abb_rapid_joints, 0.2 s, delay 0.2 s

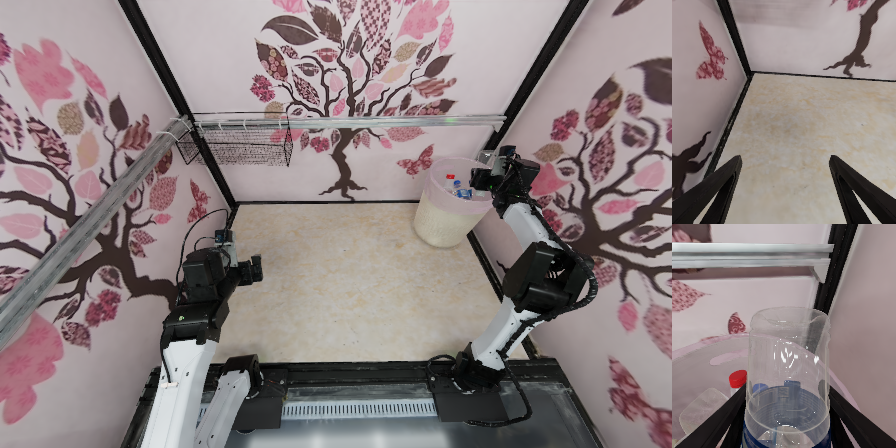R joints -20 113 100 -1 -12 -3, 580 -485 315, 96 -14 -24, -14 -99 1, 66. L joints 5 43 48 -38 1 0, 269 325 260, 84 7 -54, 8 -100 0, 89. Camera -55 59 799, 64 -1 -77, -2 -100 0
T_ROB_R: MoveAbsJ [-20.4,113.4,99.8,-0.7,-12.0,-3.5], vmax, fine, tool0;
T_ROB_R: g_MoveTo 65.8;
T_ROB_L: MoveAbsJ [4.9,43.0,48.2,-38.0,0.9,0.4], vmax, fine, tool0;
T_ROB_L: g_MoveTo 88.9;

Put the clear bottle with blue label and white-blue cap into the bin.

T_ROB_R: MoveAbsJ [-21.1,109.7,98.6,-2.5,-12.5,-3.8], vmax, fine, tool0;
T_ROB_R: g_MoveTo 89.4;
T_ROB_L: g_MoveTo 89.4;
